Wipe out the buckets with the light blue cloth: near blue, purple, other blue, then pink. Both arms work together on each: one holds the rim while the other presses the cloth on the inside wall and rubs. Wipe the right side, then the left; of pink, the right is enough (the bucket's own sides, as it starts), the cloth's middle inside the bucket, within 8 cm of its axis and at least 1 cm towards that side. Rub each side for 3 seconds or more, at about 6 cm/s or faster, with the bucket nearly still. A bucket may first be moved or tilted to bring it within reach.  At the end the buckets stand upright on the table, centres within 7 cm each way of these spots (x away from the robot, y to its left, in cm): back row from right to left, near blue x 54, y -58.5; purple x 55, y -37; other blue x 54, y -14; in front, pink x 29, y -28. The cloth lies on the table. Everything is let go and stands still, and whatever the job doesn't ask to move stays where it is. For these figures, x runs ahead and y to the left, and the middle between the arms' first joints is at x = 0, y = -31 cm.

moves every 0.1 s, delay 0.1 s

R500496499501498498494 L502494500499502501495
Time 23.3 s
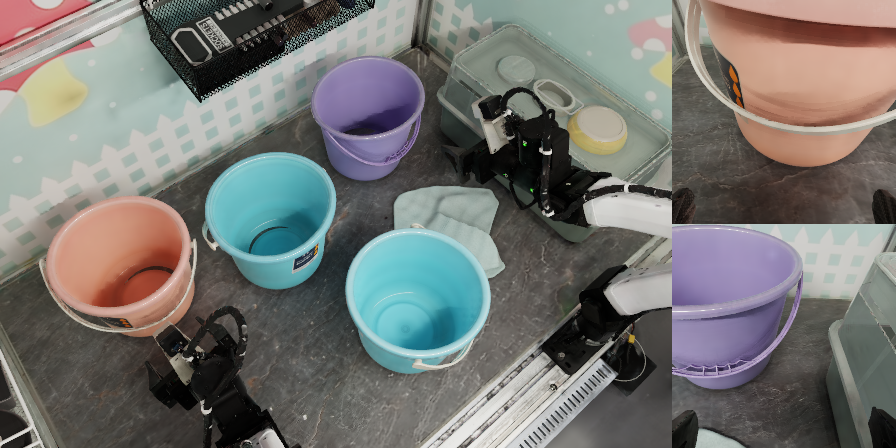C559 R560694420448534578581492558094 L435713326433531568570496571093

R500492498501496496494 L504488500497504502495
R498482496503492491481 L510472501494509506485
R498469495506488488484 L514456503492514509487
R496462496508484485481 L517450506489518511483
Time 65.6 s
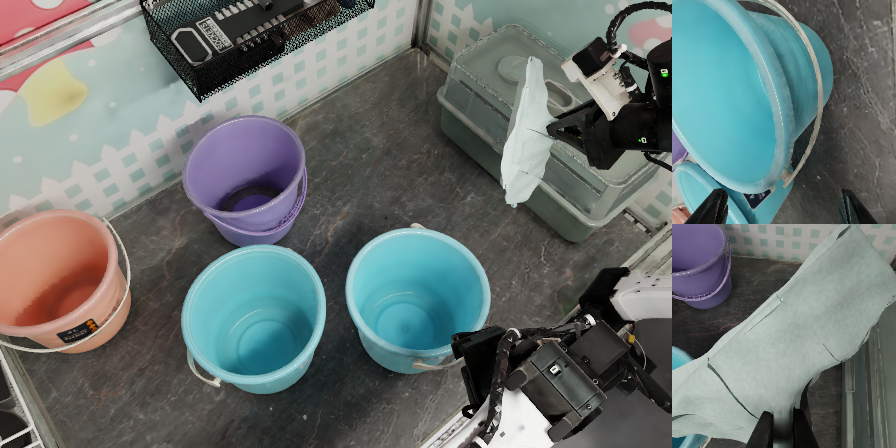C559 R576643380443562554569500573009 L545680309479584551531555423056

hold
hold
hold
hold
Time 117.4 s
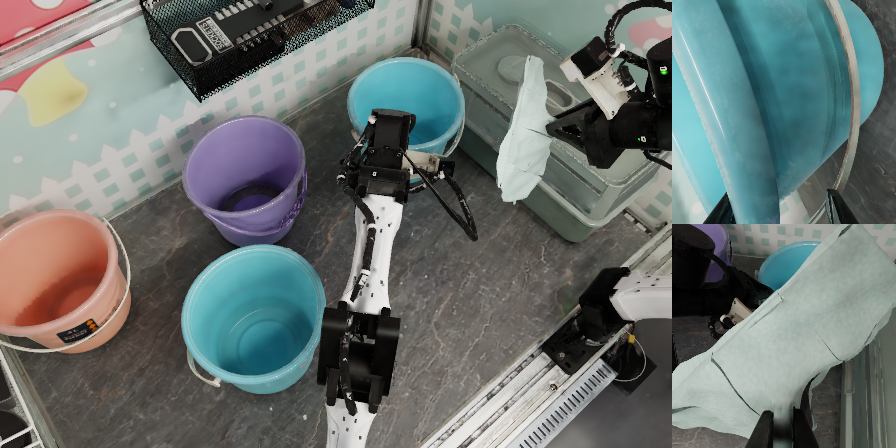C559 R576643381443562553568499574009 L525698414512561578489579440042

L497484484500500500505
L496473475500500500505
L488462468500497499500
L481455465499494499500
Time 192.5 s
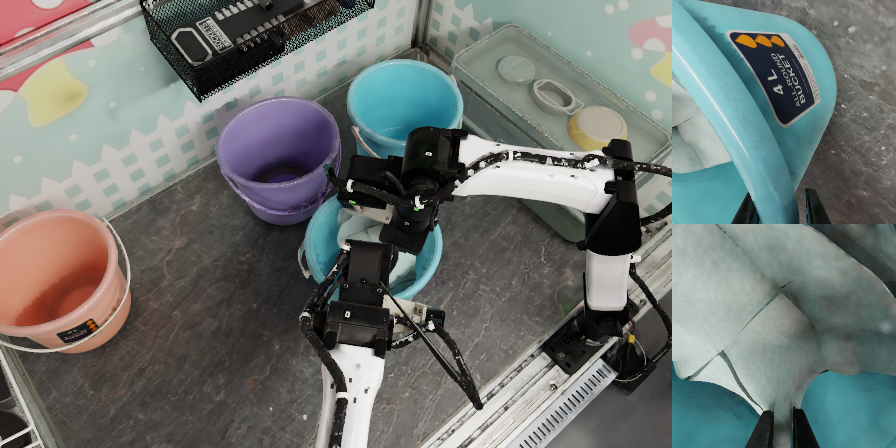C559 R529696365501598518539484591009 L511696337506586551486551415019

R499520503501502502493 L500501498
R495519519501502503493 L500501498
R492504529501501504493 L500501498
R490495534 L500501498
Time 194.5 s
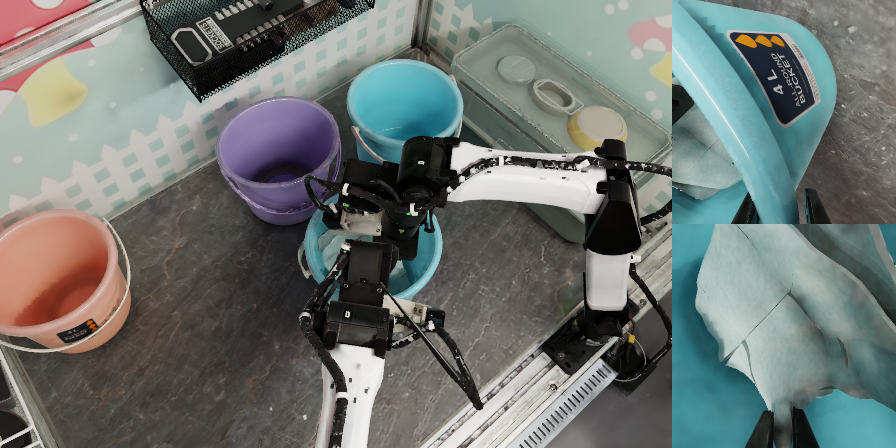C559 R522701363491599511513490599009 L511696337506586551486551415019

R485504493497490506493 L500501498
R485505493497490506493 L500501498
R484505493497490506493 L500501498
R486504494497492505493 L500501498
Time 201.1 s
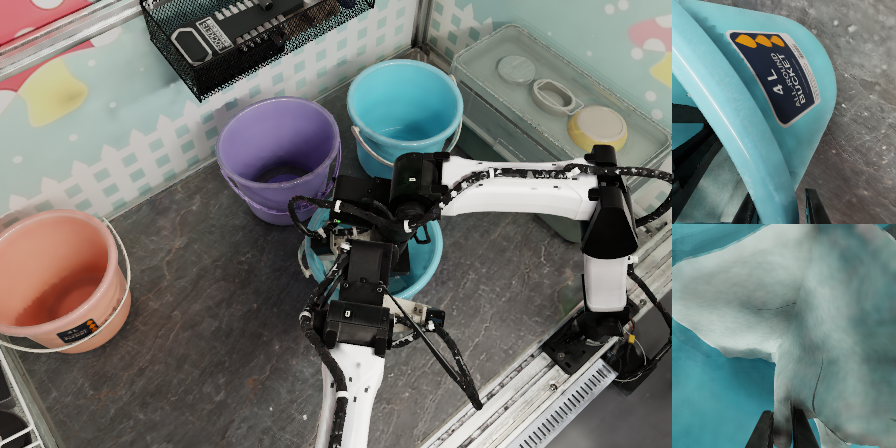C559 R516703355485599503496497600009 L511696337506586551486551415019

R491460519502504501493
R498456523502506507493
R512454524502507511493
R523444520501508517493
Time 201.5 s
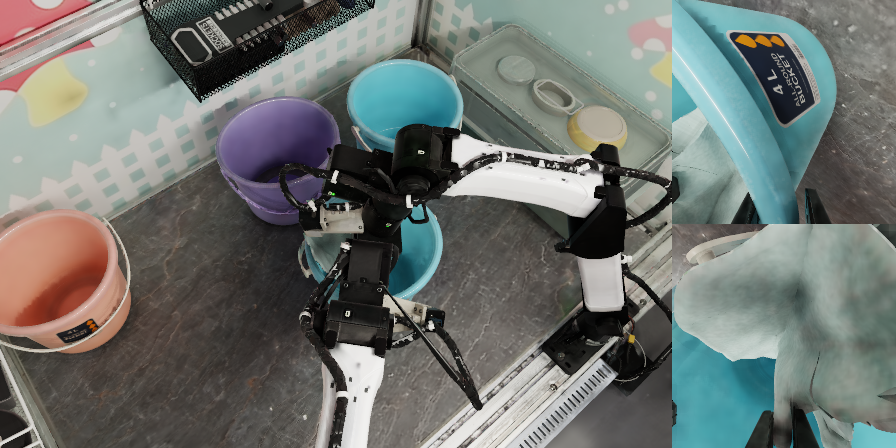C559 R511691358477597504500496600009 L511696337506586551486551415019

R523426518502507524493
R519417516502507530493
R515419516502507530493
R513426516501507529493
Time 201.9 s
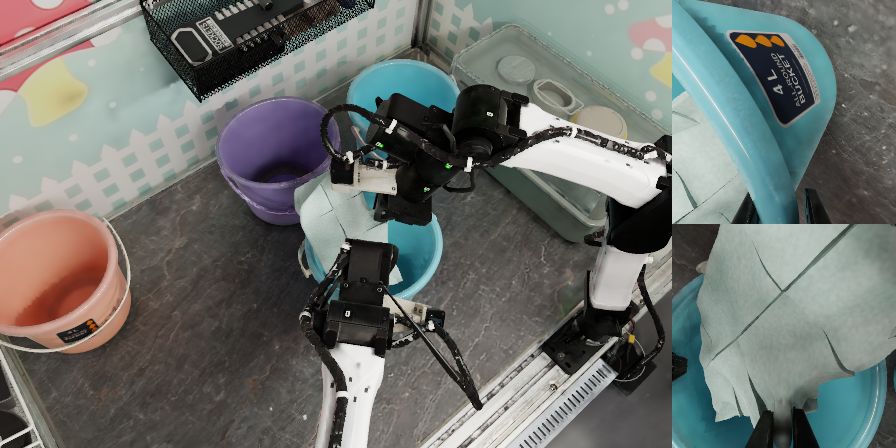C559 R517671364457590508507495600009 L511696337506586551486551415019

R512429516500508528493
R512426516500508529493
R513421515500508531493
R509436510501506525493
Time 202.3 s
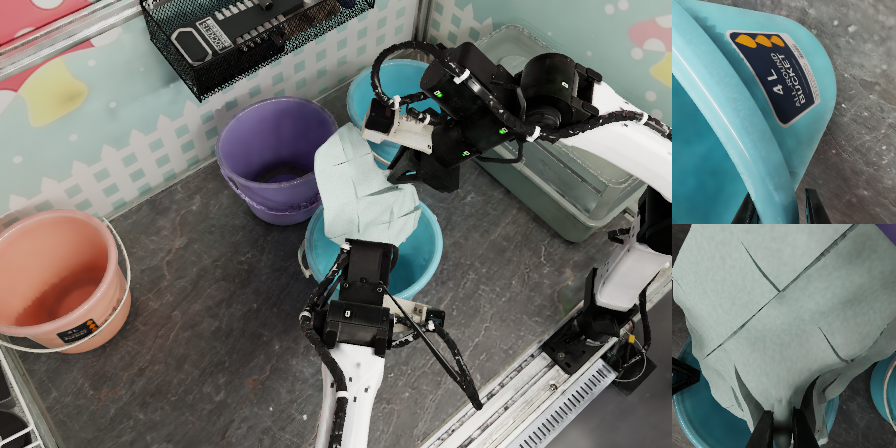C559 R520656368440579511514497599009 L511696337506586551486551415019

R506454505501504518493
R503472501500502511493
R502481502499502507493
R503482503500503506493
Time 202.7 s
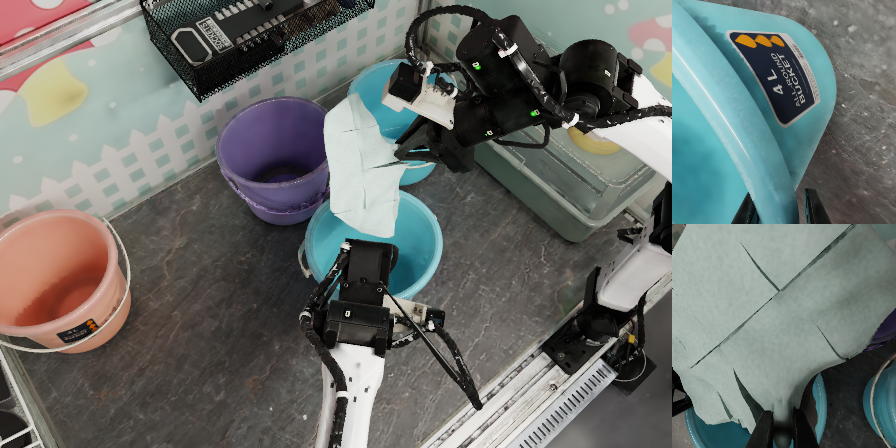C559 R522645370428568513517498599009 L511696337506586551486551415019

R504482503500503506493
R503485503500503505493
R503490502500502504493
R503492501501501503493
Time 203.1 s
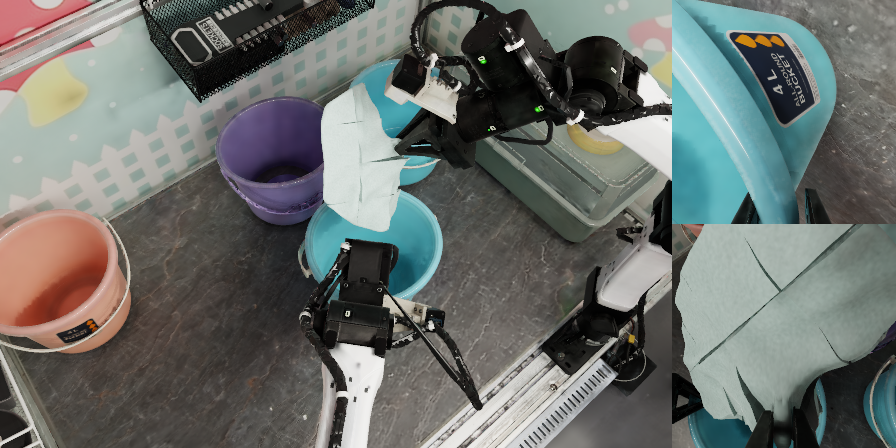C559 R522642371426566514518500598009 L511696337506586551486551415019

R503494500
R502497499
hold
R499503501
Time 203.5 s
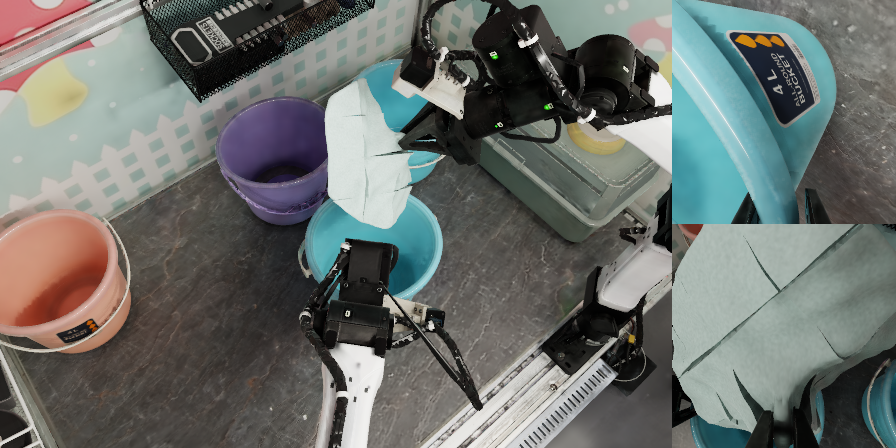C559 R523639371424563515519500598009 L511696337506586551486551415019

R499503501
R499503501
R499503501
R499503500
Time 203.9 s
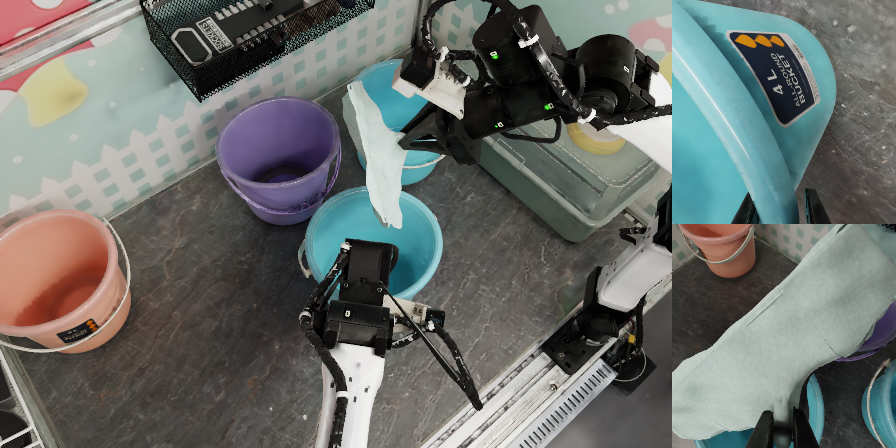C559 R523639371424563515519500598009 L511696337506586551486551415019

R499503500
R499503500
R499503500
R499503500
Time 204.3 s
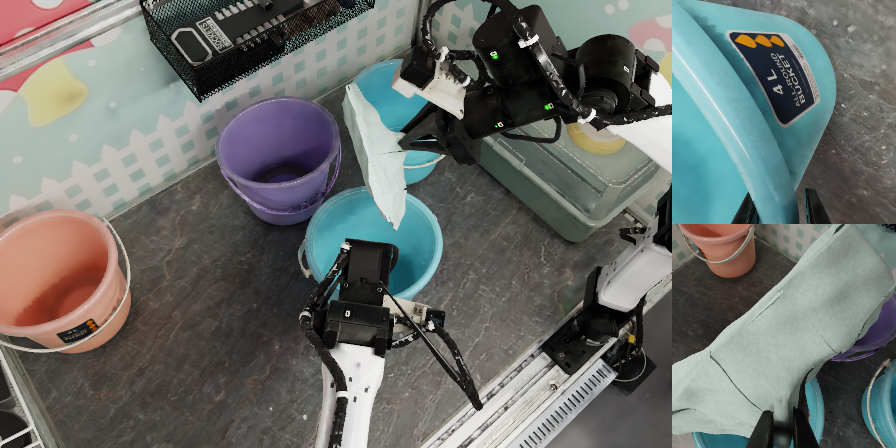C559 R523639371424563515519500598009 L511696337506586551486551415019

R499503500
R499502500
hold
hold
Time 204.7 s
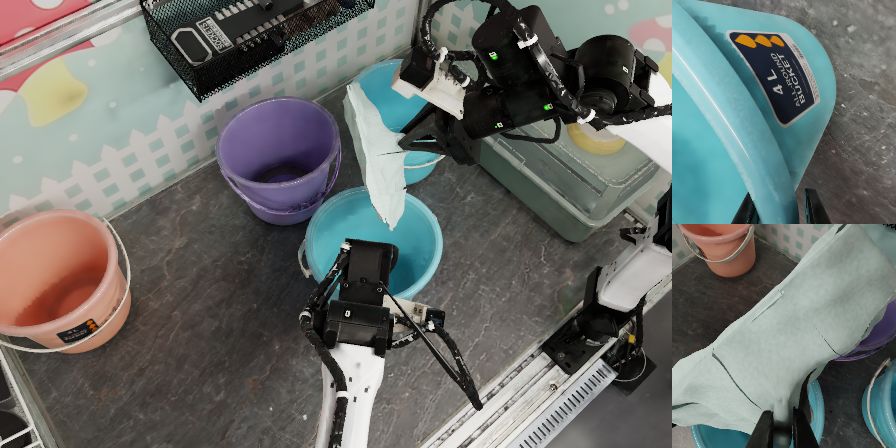C559 R523640371424563515519500598009 L511696337506586551486551415019

hold
hold
hold
hold
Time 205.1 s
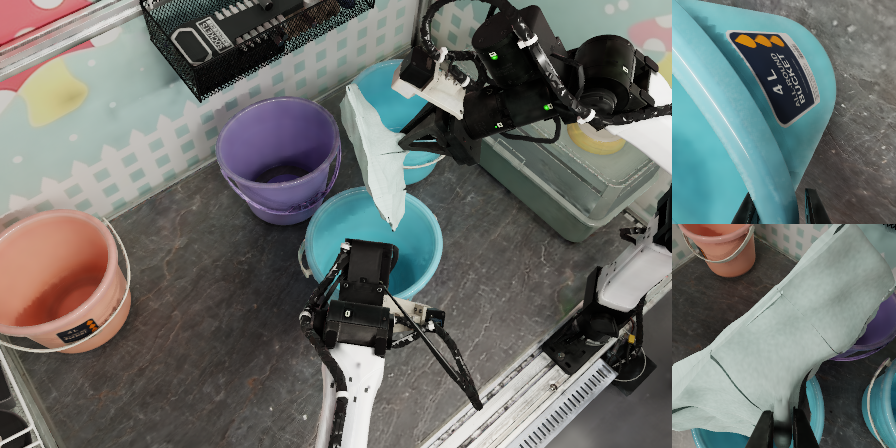C559 R523640371424563515519500598009 L511696337506586551486551415019

hold
hold
hold
hold
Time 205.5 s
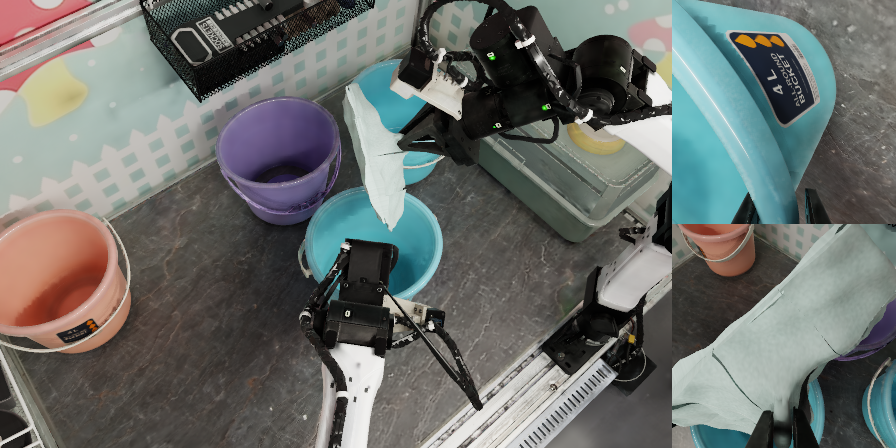C559 R523640371424564515519500598009 L511696337506586551486551415019

hold
hold
hold
hold
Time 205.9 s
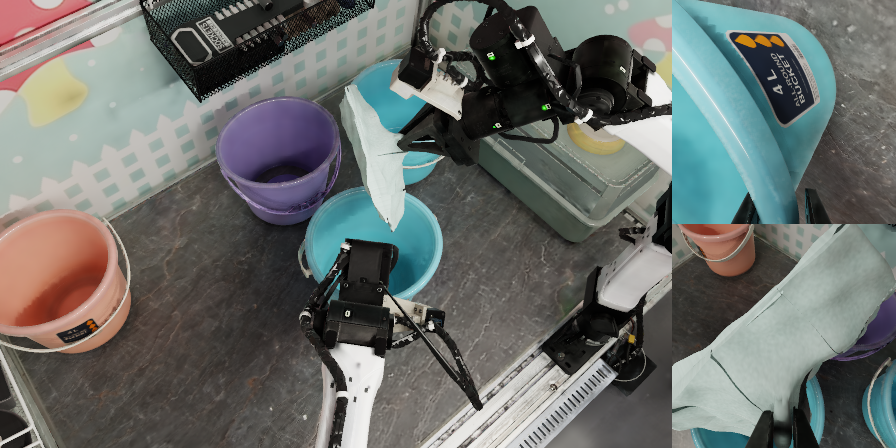C559 R522640371424564515519500598009 L511696337506586551486551415019

hold
hold
hold
hold
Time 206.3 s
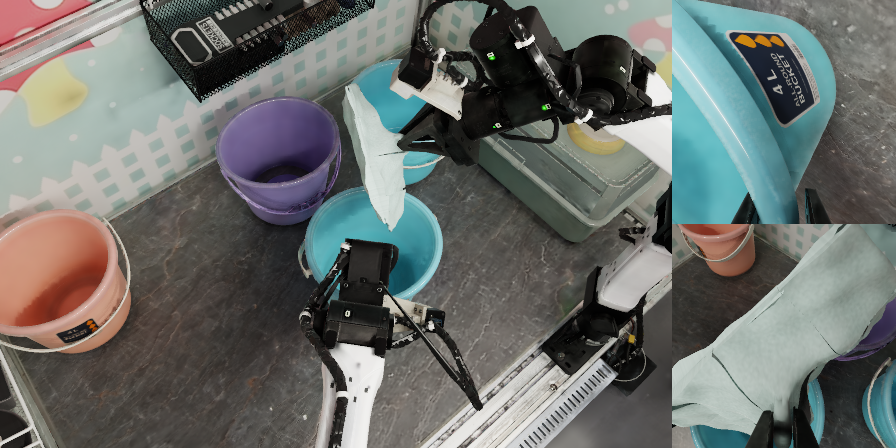C559 R522640371424564515519500598009 L511696337506586551486551415019

hold
hold
hold
hold
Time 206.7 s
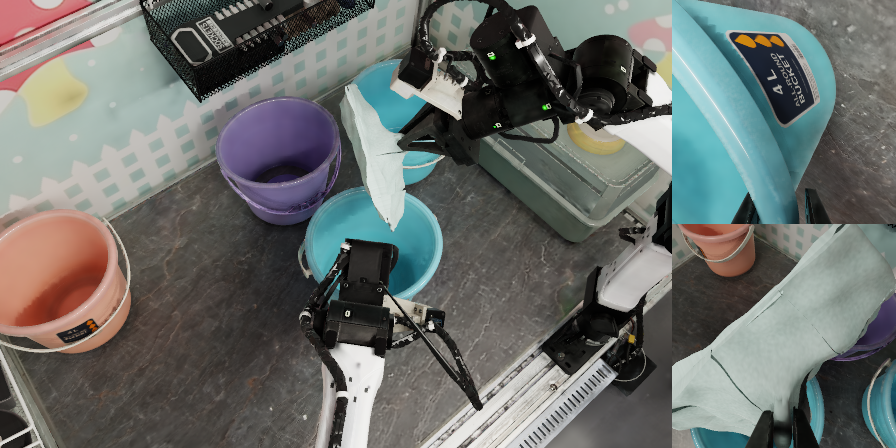C559 R522640371424564515519500598009 L511696337506586551486551415019

hold
hold
hold
hold
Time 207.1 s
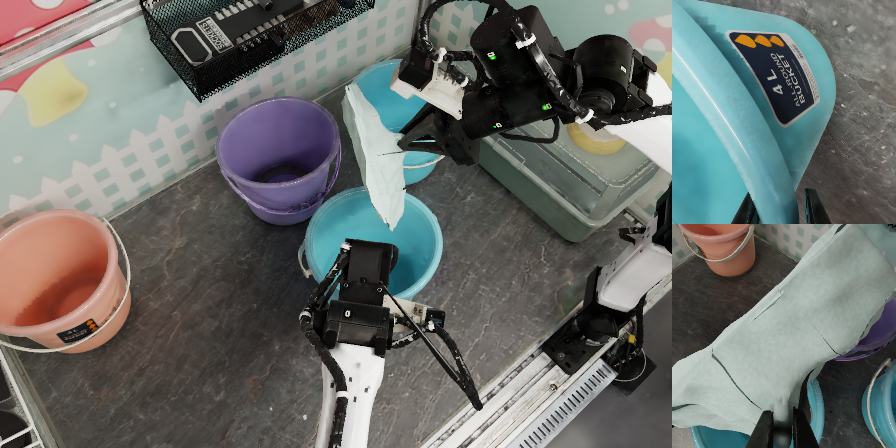C559 R523640371424564515519500598009 L511696337506586551486551415019

hold
hold
hold
hold
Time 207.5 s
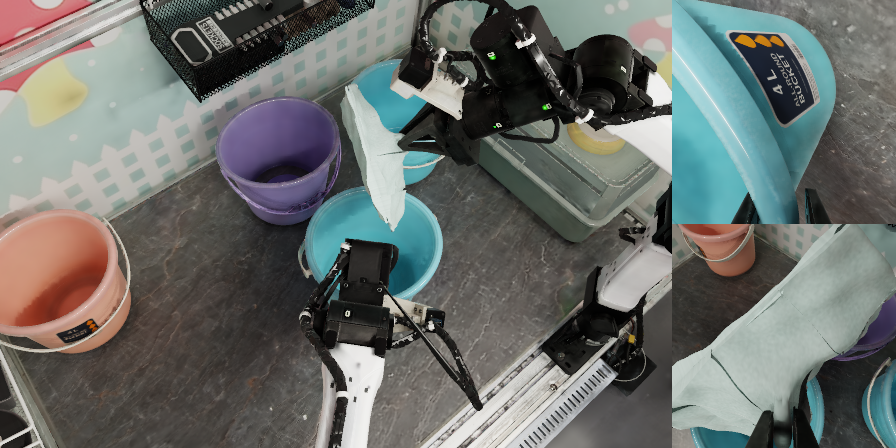C559 R523640371424564515519500598009 L511696337506586551486551415019

hold
hold
hold
hold
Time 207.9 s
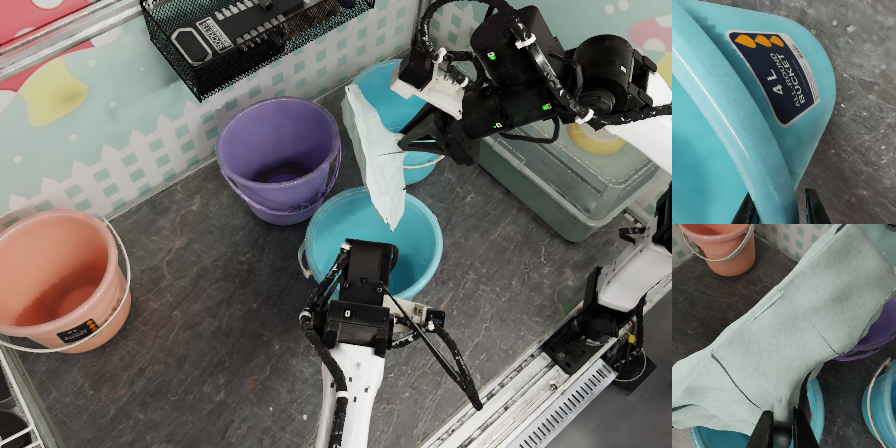C559 R523640371424564515519500598009 L511696337506586551486551415019

hold
hold
hold
hold
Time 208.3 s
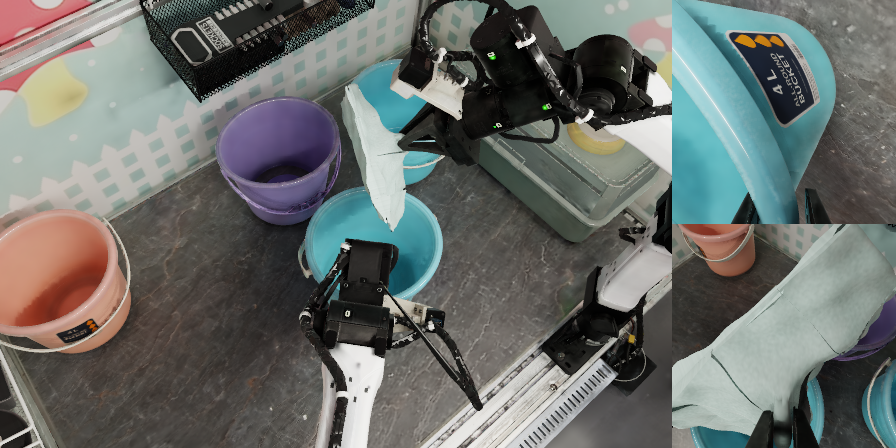C559 R523640371424564515519500598009 L511696337506586551486551415019

L500498500
L500496500
L499490499
L498484500
L492476500502497500490
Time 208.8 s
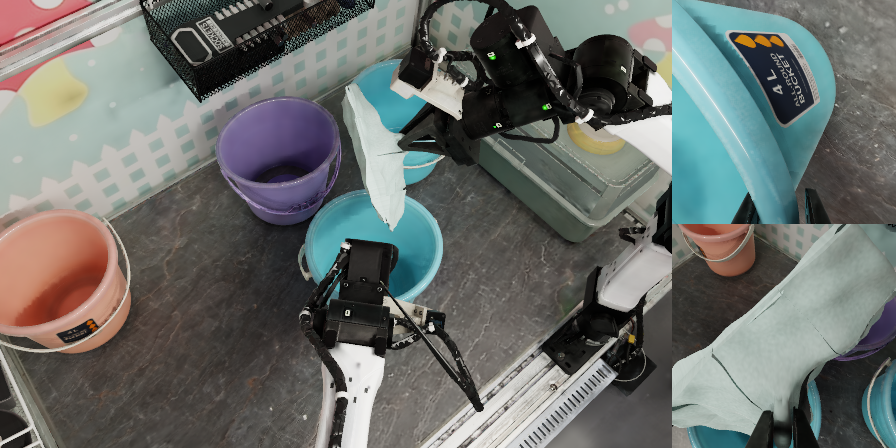C559 R523640371424564515519500598009 L511696335507587548485549414019

L487469500504494500490
L475468498507488500490
L465467497509483501490
L469469502511484501490
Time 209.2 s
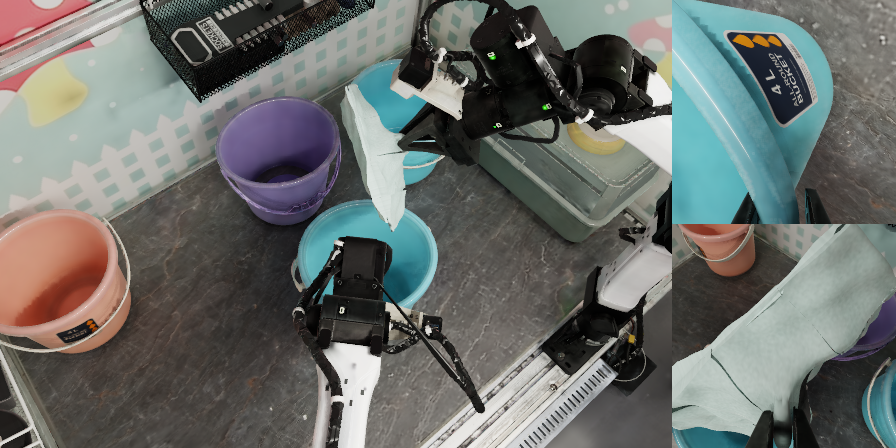C559 R523640371424564515519500598009 L508693329505591541490541409019

L465472505513482502490
L461474508515479503490
L463475512516481504490
L459476513516479505490
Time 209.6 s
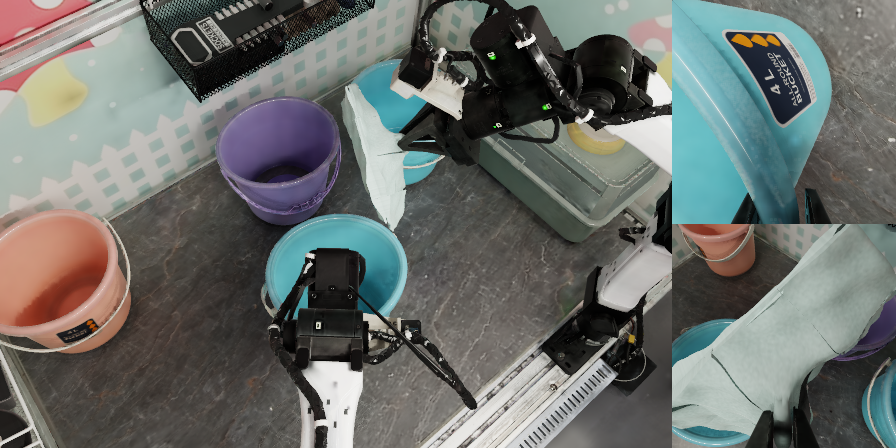C559 R523640371424564515519500598009 L499692322500593537505537407019

L455476515517477506490
L462476519517481506490
L457476521517479507490
L452475524517477507490
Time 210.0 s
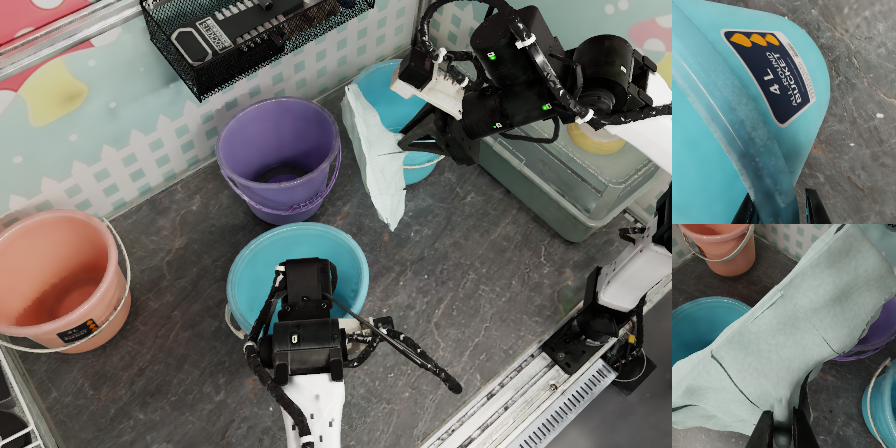C559 R523640371424564515519500598009 L490692318492593535521536409019

L458475526517480507490
L454475533517480508490
L452475541517481509490
L452474543517482509490
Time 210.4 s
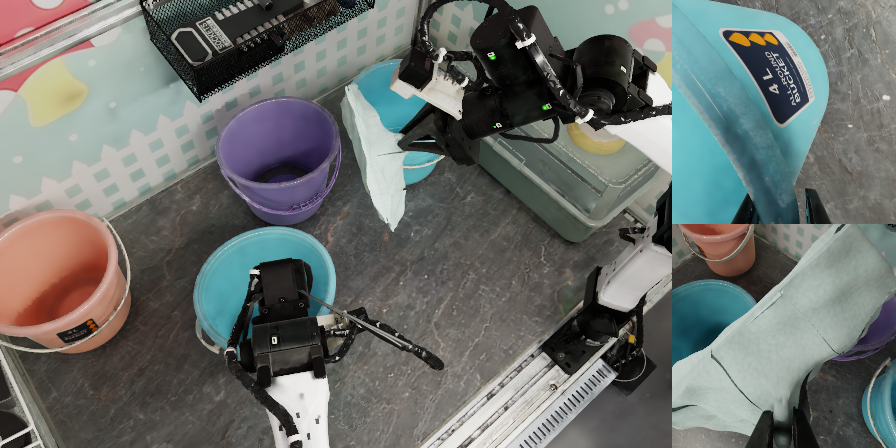C559 R523640371424564515519500598009 L482692317486594532534535413019

L451475549517483509490
L452474554517484510490
L457474552517487510490
L459477553517489510490
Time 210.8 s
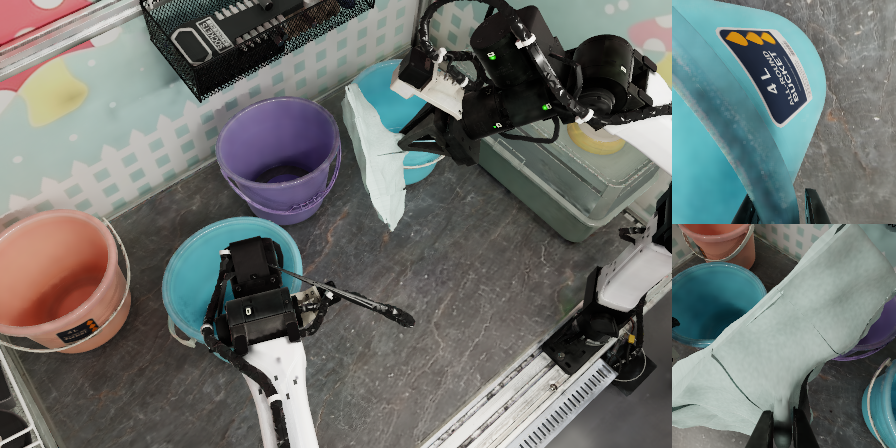C559 R523640371424564515519500598009 L471693324480594528548535419019

L461478552517490510490
L463480554517491510490
L464482554517492510490
L470480545517494510490
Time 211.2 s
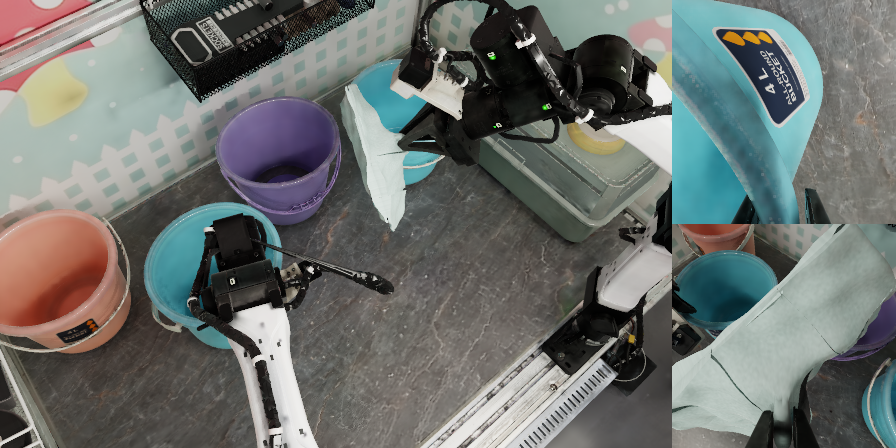C559 R523640371424564515519500598009 L465694331477594527553535423019

L473483540517494510490
L475485536516495510490
L476485535516496509490
L478488533515496509490
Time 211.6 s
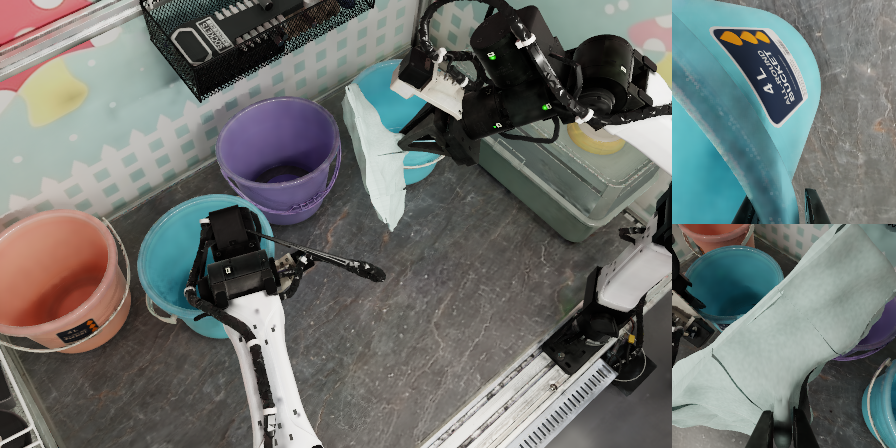C559 R523640371424564515519500598009 L463695335476593528554536424019

L479489530515496509490
L481489529515497509490
L481491528514497508490
L482494527514497508490
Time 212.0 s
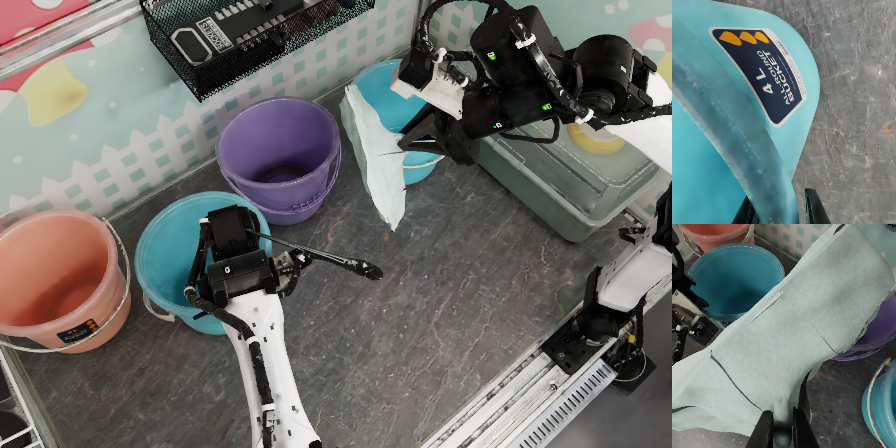C559 R523640371424564515519500598009 L462696336474592529554538425019

L482496527513497508490
L483498526513497507490
L483499527512497507490
L483500527512497507490
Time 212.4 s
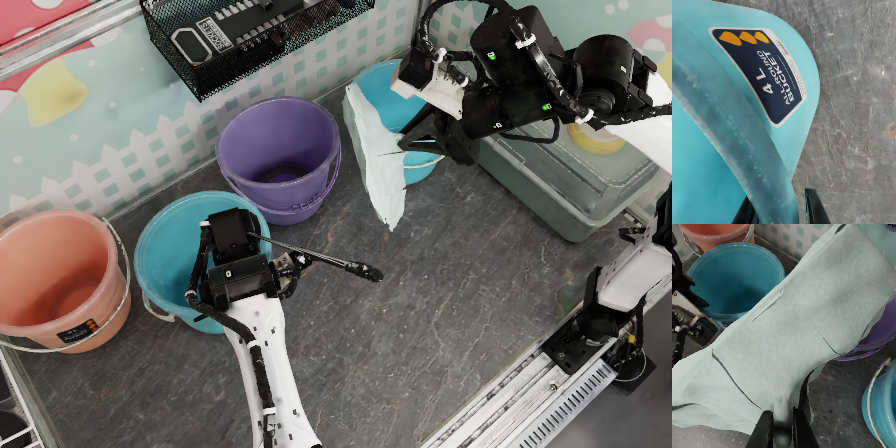C559 R523640371424564515519500598009 L461696336474592530554540426019

L482499527512497507514
L483499527511497507505
L483498526510497506500
L483489526512497507495
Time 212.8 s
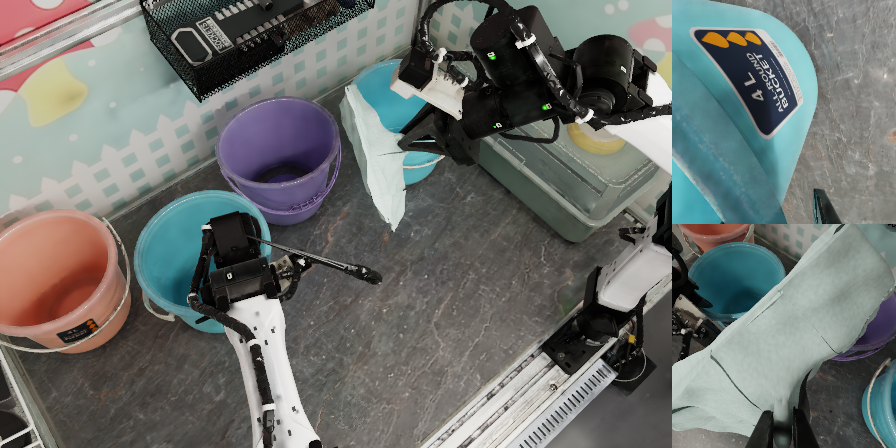C559 R523640371424564515519500598009 L461700337474592529554539426026

L484484525513497507500
L485483524513498507500
L487484522512498506500
L489486520511499506519
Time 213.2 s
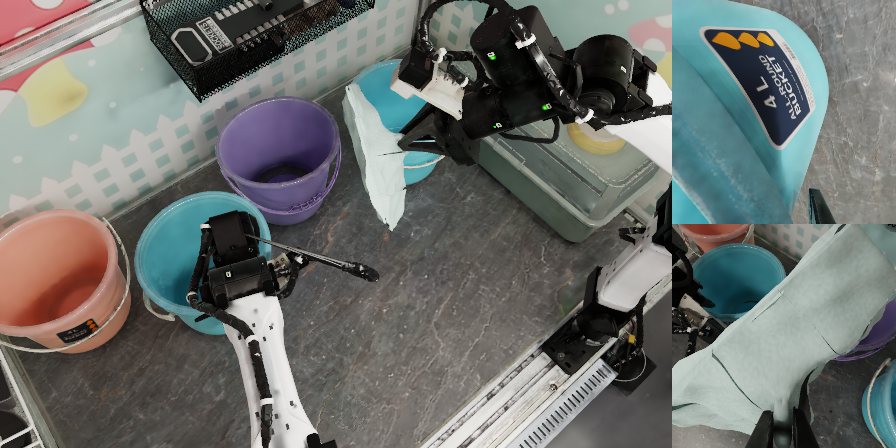C559 R523640371424564515519500598009 L460700338472591531555542427023

L491487517509499505519
L494489514508500504511
L497492510506500502500
L498494507504500501500
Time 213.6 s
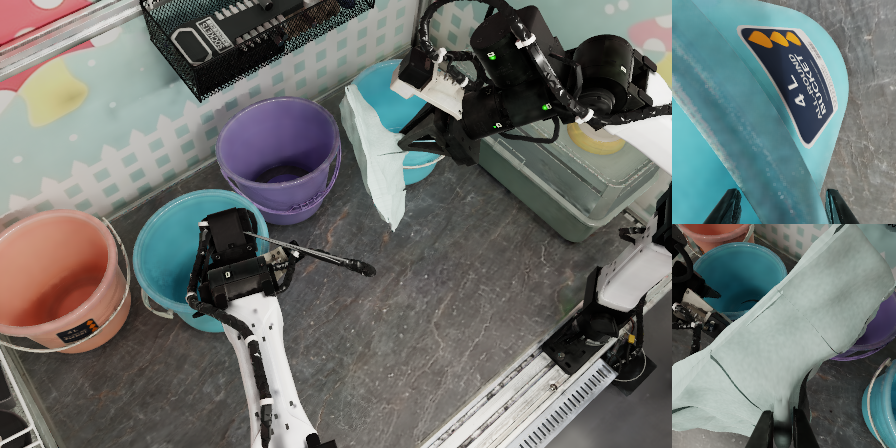C559 R523640371424564515519500598009 L458698342468588536554548430042

L499495504
L500497502
L500497501
L500498501
